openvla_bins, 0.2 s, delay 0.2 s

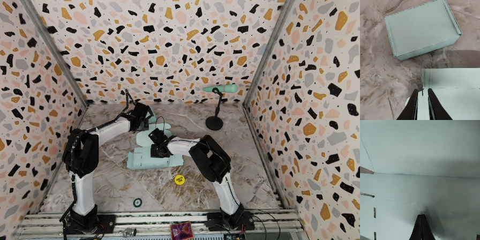R -133 192 948, -37 35 86, 93 13 34, 0. L -230 34 978, -10 9 99, 99 -4 11, 13. Camera 858, 1 -66 -75

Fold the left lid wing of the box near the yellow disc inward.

128 128 128 128 128 128 0 128 128 128 128 128 127 68
